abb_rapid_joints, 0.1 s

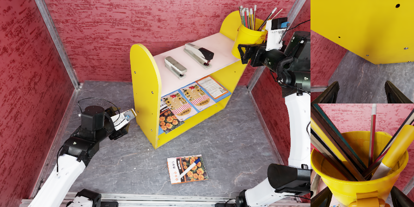R joints -6 91 119 -38 -19 -3, 449 -290 509, 96 23 -17, 23 -97 1, 86. L joints -15 52 49 -25 10 47, 298 192 258, 79 -40 -47, -61 -52 -60, 68. Camera -133 64 871, 64 -1 -77, 1 -100 2
T_ROB_R: MoveAbsJ [-5.6,90.8,119.1,-38.0,-19.2,-2.6], vmax, fine, tool0;
T_ROB_R: g_MoveTo 86.1;
T_ROB_L: MoveAbsJ [-15.4,52.0,48.9,-24.9,10.4,47.3], vmax, fine, tool0;
T_ROB_L: g_MoveTo 67.5;

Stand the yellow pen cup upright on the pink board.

T_ROB_R: MoveAbsJ [-1.4,98.3,129.0,-41.4,-12.9,-1.0], vmax, fine, tool0;
T_ROB_R: g_MoveTo 46.0;
